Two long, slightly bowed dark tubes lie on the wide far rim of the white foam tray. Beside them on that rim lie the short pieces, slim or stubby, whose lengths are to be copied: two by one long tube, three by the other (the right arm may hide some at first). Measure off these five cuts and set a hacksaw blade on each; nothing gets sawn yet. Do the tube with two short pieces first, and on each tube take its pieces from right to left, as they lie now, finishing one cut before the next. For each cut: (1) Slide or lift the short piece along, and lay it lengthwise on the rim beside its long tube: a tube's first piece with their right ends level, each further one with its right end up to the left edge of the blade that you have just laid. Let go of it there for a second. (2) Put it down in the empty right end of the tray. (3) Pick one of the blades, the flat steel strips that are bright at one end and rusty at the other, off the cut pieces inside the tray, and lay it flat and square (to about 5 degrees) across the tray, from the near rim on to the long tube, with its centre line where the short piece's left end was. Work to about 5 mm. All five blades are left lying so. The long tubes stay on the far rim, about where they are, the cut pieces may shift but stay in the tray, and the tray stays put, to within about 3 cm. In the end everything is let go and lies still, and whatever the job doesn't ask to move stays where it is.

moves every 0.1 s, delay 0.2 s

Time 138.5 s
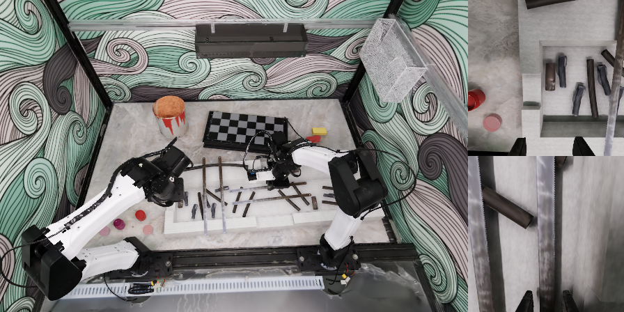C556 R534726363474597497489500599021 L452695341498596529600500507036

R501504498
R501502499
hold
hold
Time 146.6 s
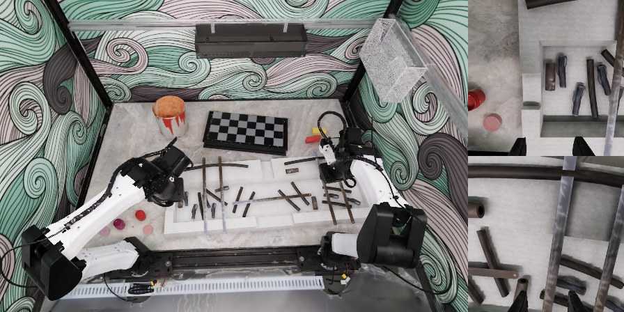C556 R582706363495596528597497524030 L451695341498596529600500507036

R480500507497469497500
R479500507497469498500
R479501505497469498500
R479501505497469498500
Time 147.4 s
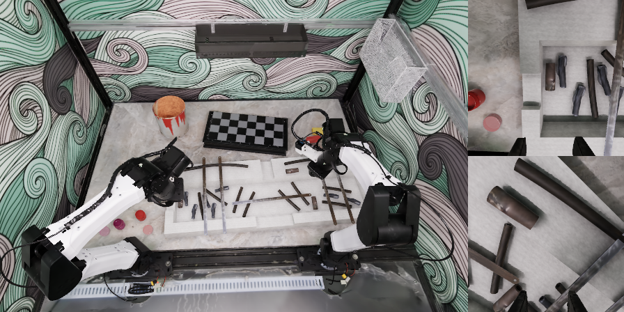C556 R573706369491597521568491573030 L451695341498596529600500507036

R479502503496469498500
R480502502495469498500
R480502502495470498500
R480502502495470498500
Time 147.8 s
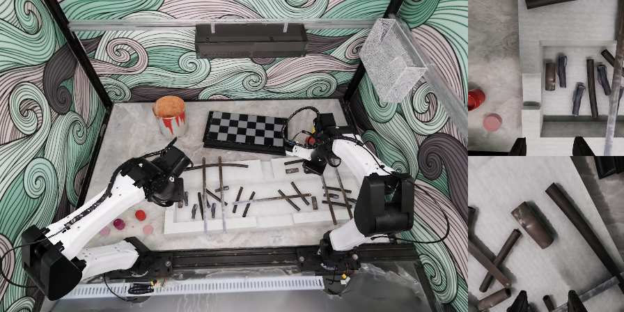C556 R568706372490598517544489589030 L451695341498596529600500507036

R480503500495469497500
R481504502495469497500
R482504503496470497500
R487504500496478498500
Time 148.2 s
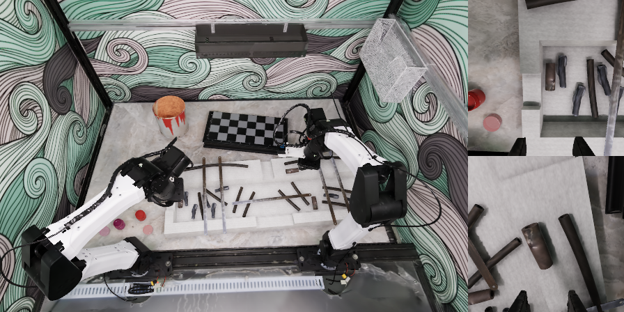C556 R562706376490599513516489598030 L451695341498596529600500507036

R491507498497483498500
R493510496496487499500
R493512498496489499500
R493513499497491499500
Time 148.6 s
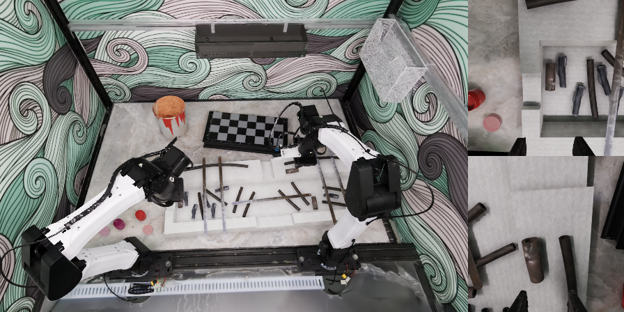C556 R559706378490599511496488599030 L451695341498596529600500507036

R494512498497493499500
R495512496497495500500
R497514493496496499500
R498514492495497499500
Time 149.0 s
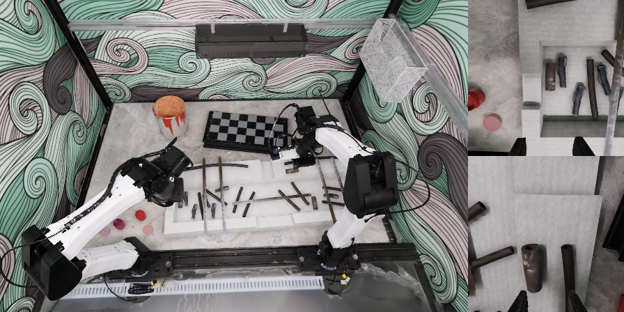C556 R558709379490599510489489599030 L451695341498596529600500507036

R498513491495497499500
R498511491495498500500
R498510491495498500500
R498510491495498500500
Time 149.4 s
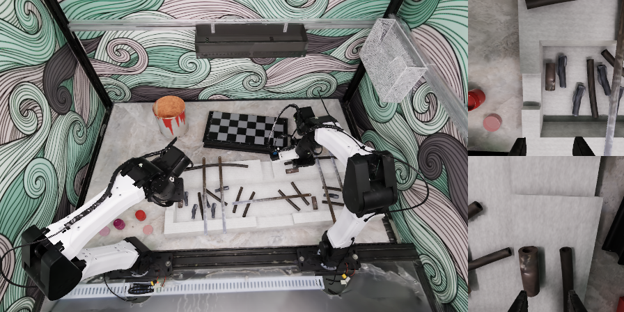C556 R558710379490599510488488599030 L451695341498596529600500507036

R498510490495498500500
R498508491496498500500
R498505494497499500500
R498501497
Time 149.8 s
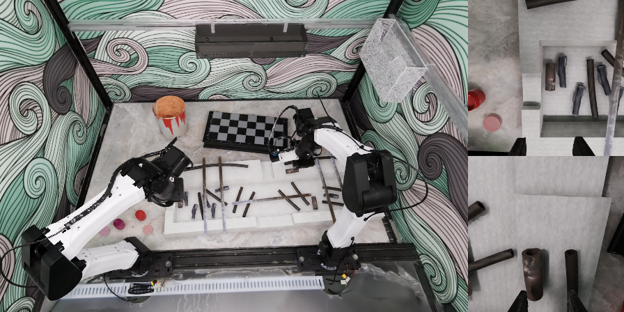C556 R558711378490599508487490599030 L451695341498596529600500507036

R498501498
R499500498
hold
hold
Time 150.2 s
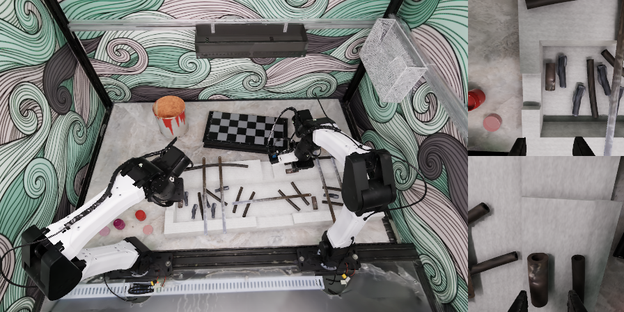C556 R557712377490599507486492599030 L451695341498596529600500507036

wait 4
R500503500499500500500
R500507499497500500500
R500509499496500499500
R500509499497500499500
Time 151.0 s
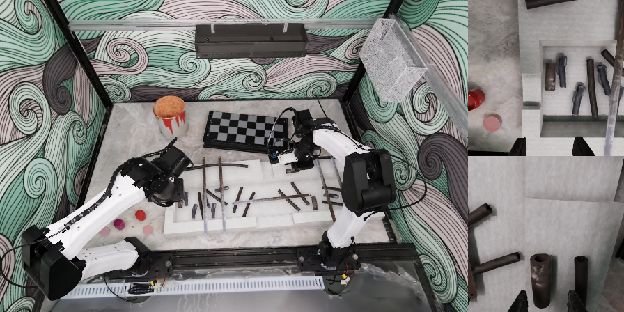C556 R557713377490599506486493599030 L451695341498596529600500507036

R500507500498500499500
R500506500498500500500
R501507500498500499500
R501506500
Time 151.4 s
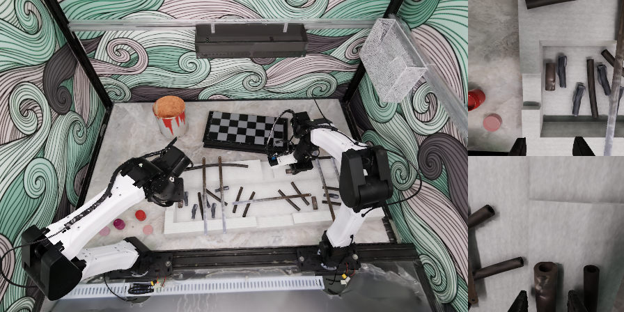C556 R557716376491600501485497599030 L451695341498596529600500507036

R500503501
hold
hold
hold
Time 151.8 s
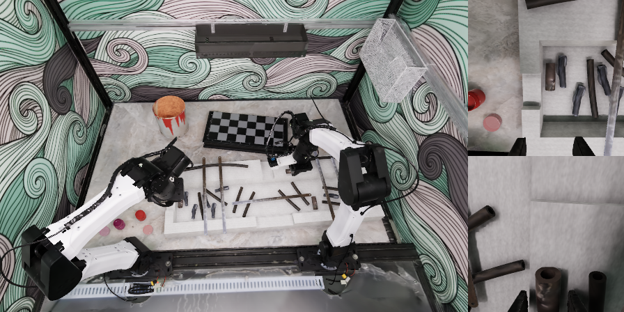C556 R557717375491600499485499599030 L451695341498596529600500507036

hold
hold
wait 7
R501500500500500500478
R501500500500500500478
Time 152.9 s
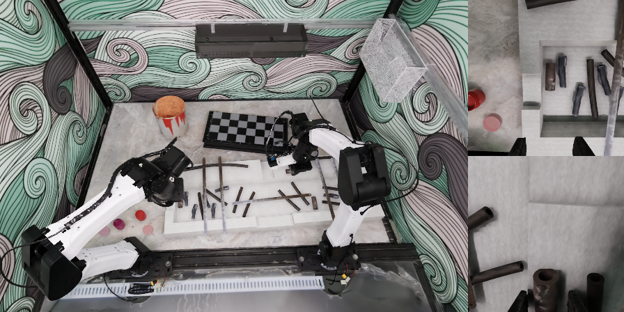C556 R557717376491600500485499599030 L451695341498596529600500507036

R501500500500500500489
R501500500500500500494
R501500500500500500494
R501500500500500500494
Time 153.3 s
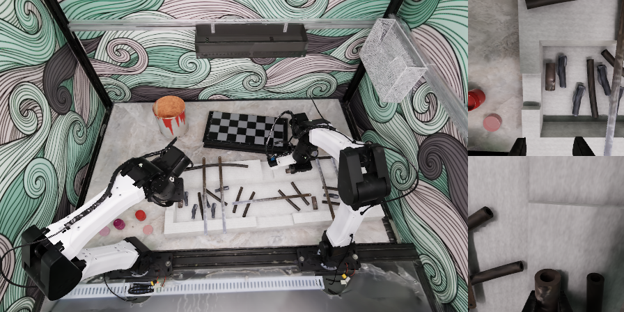C556 R557717376491600500485499599014 L451695341498596529600500507036

R502495498499501500490
R504490497498501500490
R515488499498502500490
R526485502500503500490
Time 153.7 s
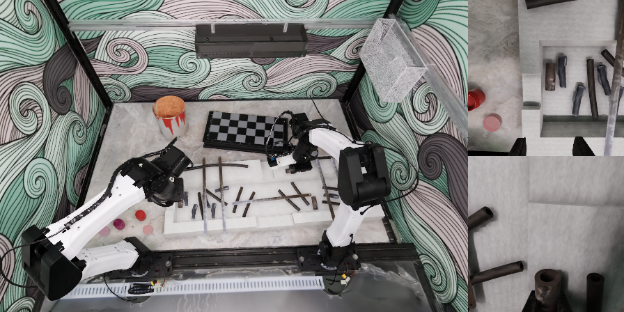C556 R557717375491600500485499599014 L451695341498596529600500507036

R533487505501504500490
R533489505502503500490
R527489505
R521489505503500500490
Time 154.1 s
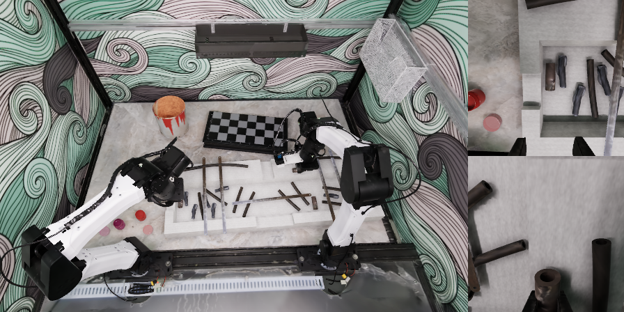C556 R564716376492600498491501600014 L451695341498596529600500507036

R514489504503499500490
R511491504
R510493504503499500490
R511494504
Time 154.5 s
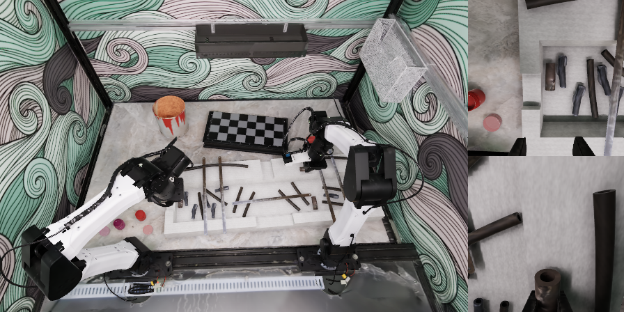C556 R571716377492600498493501600014 L451695341498596529600500507036

R511495504
R511497504
R508497504
R507498502
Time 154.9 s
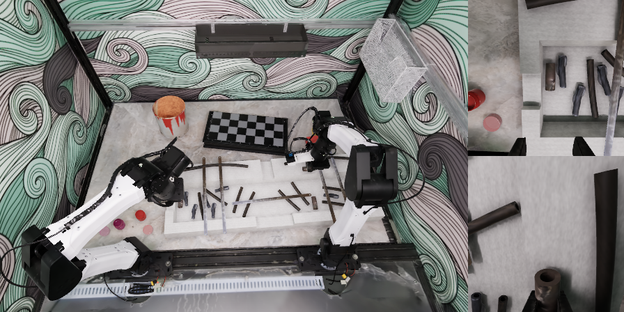C556 R573716377492600499493500600014 L451695341498596529600500507036

R507499500501499500490
R506499500
R505499499
R503499499
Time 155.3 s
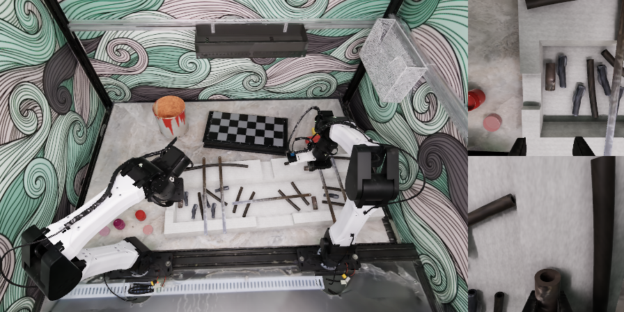C556 R575716378492600500493499600014 L451695341498596529600500507036

R503499499
R503499499
R503499499
R502499499
hold
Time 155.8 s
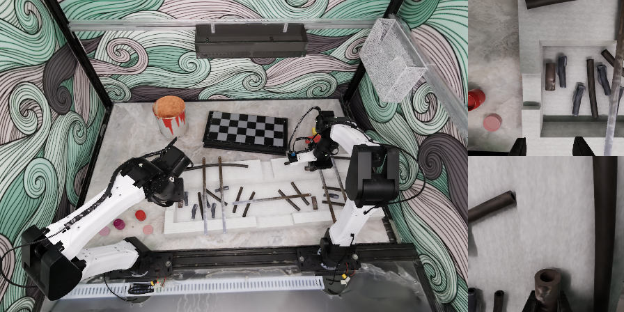C556 R575717378492600500493499600014 L451695341498596529600500507036

hold
hold
R500498500
R500498500
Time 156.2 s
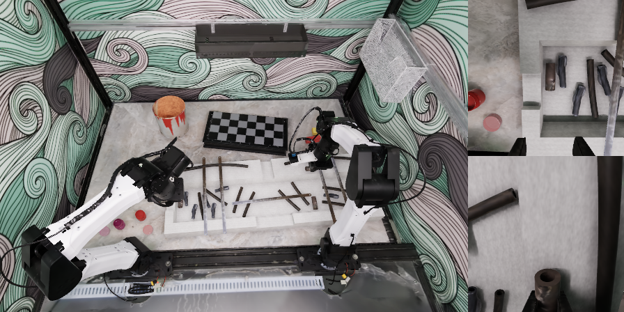C556 R576717377492600500492500600014 L451695341498596529600500507036

hold
R500498500500500500516
R500498500500500500516
R500498500500500500513
R500498501
R500498501
R500498501
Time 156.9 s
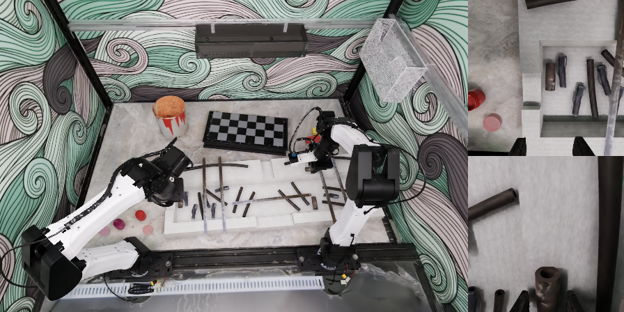C556 R576717377492600500492500600028 L451695341498596529600500507036

R500501501
R500504501
R500504501
R500503500
R500504501
R500504501
R500503501
R500503501
R500503500
R500503500
R500503499
R500502499
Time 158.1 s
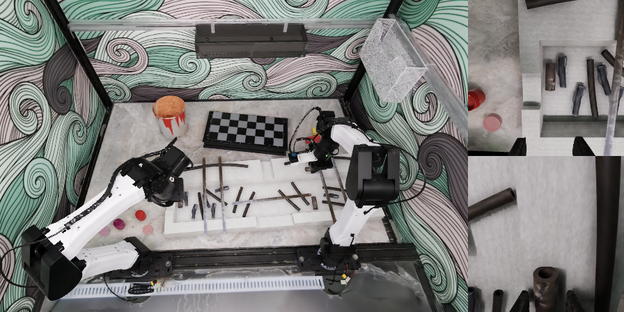C556 R576717378492600500492499600028 L451695341498596529600500507036

R500502499
hold
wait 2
R500501500500500500479
R500501500500500500479
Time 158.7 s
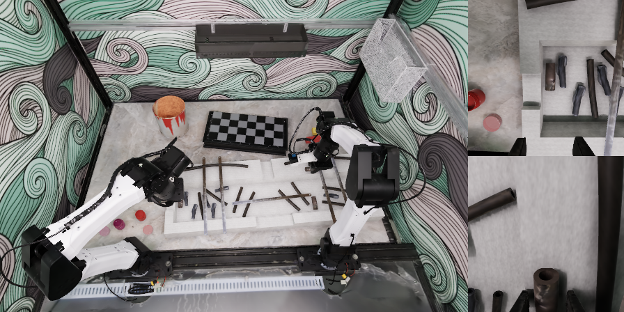C556 R576717378492600500492499600028 L451695341498596529600500507036

R500501500500500500490
R500501500500500500494
R500501500500500500494
R500500500500500500495
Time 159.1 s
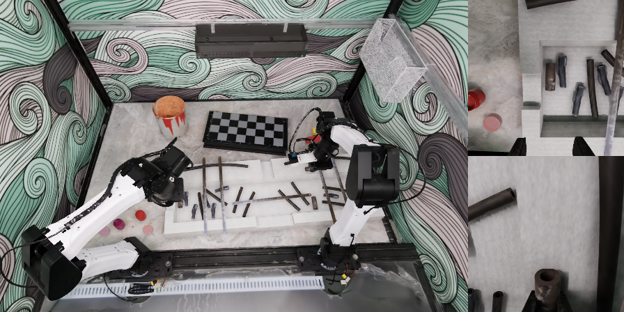C556 R576717378492600500492499600014 L451695341498596529600500507036

R499497497498500500490
R498493493497500500490
R496481492496500500490
R494469490495500500490
R500460494498501500490
R505456497501502500490
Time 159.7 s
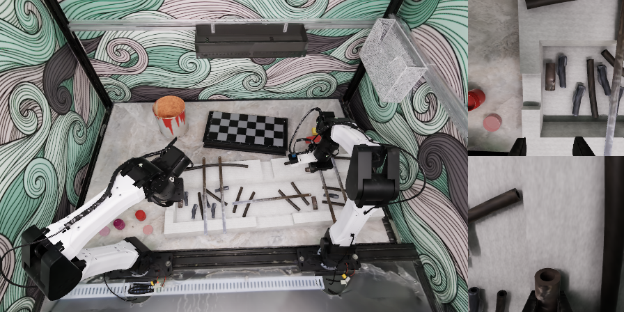C556 R576717377492600499492501600014 L451695341498596529600500507036

R520466493502505500490
R532477490503508500490
R535487489502508500490
R535494488501506500490
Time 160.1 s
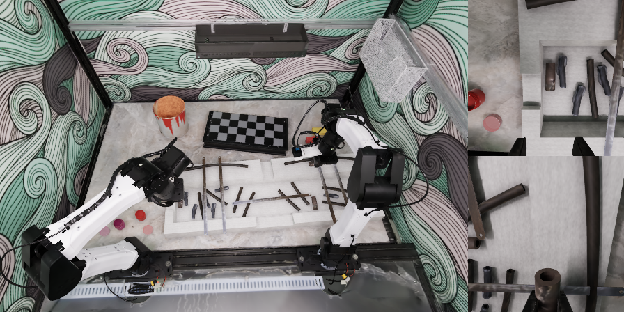C556 R579707377492600499496501600014 L451695341498596529600500507036

R534498486501505500490
R537499485501505500490
R528497489502503499490
R528497493503503499490
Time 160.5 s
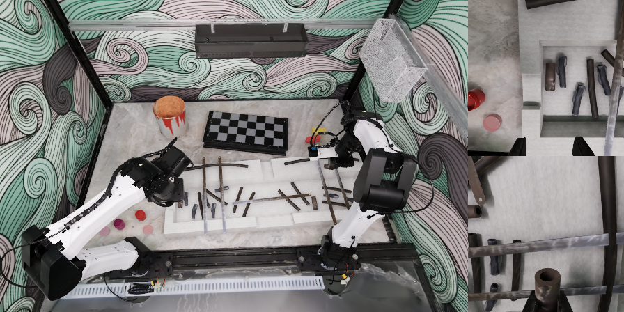C556 R592707373491600499506501600014 L451695341498596529600500507036

R527498493503503498490
R529498493503504499490
R529499493503504499490
R517498497
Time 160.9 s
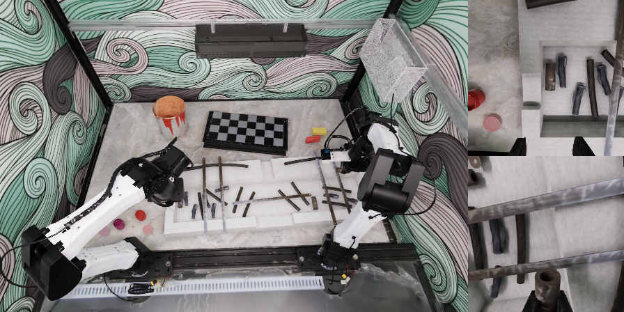C556 R603709370491600500513501599014 L451695341498596529600500507036

R511501498502500499490
R509504499
R509506498500500499490
R510506498
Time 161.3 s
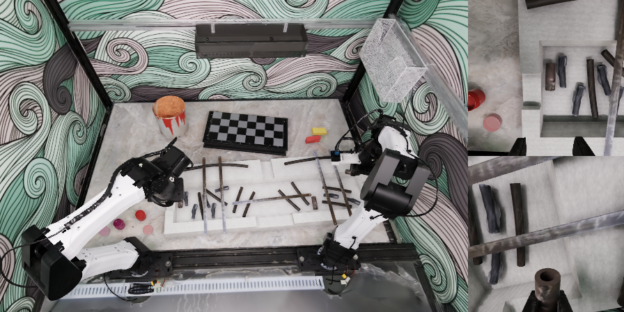C556 R610709368492600502517499599014 L451695341498596529600500507036

R509506498500501500490
R507506498
R503507498
R500508498498500501490
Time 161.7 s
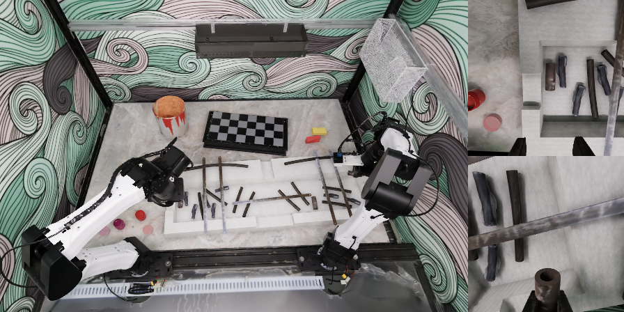C556 R613711368493600503518498598014 L451695341498596529600500507036

R498508497
R499506499
R499503499
hold
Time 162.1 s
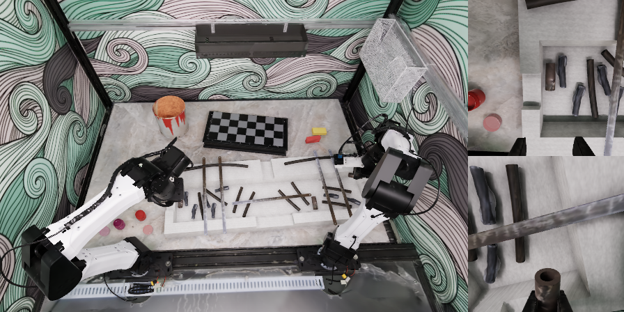C556 R613713367492600502519499598014 L451695341498596529600500507036

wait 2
R501506502501500500490
R502512505502500499490
R502520505
R503523505
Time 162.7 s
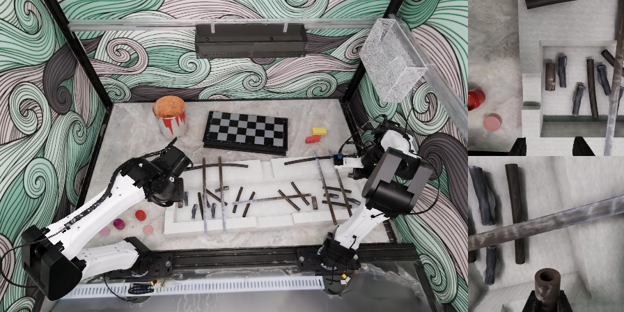C556 R613714367492600502519499598014 L451695341498596529600500507036

R503520505
R502517505
R502513504
R501512503
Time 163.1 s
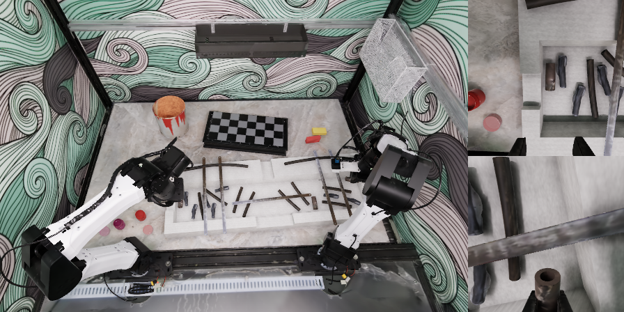C556 R613721367492600502519499598014 L451695341498596529600500507036

R501510502
R501508502
R500508500499500500490
R499508498
